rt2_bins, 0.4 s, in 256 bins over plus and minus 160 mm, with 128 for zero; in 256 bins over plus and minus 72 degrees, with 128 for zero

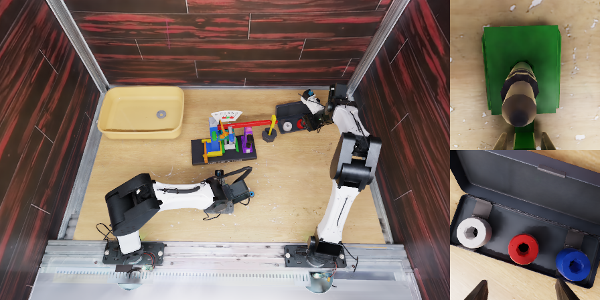R 511 -337 73, 43 25 -87, 50 -86 0, 56. L 173 20 17, 26 0 -97, 0 -100 0, 28. Camera -137 -15 981, 49 2 -87, 2 -100 -1

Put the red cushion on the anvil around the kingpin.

0 128 128 128 128 128 128 106 129 127 129 128 128 128 176
